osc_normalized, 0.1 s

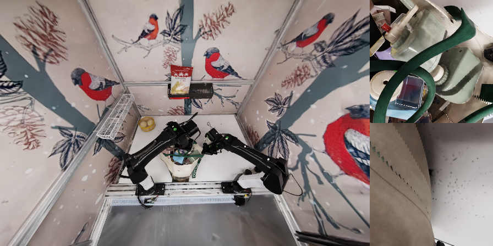R 201 -77 168, 8 45 -89, 2 -89 -45, 9. L 191 48 278, 19 -17 -97, -30 -95 11, 41. Camera -120 59 884, 65 -1 -76, -2 -100 0

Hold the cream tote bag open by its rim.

[0.002, 0.017, 0.001, -0.023, 0.004, -0.001, 1.00, -0.003, 0.000, -0.001, 0.007, 0.002, -0.004, 0.13]
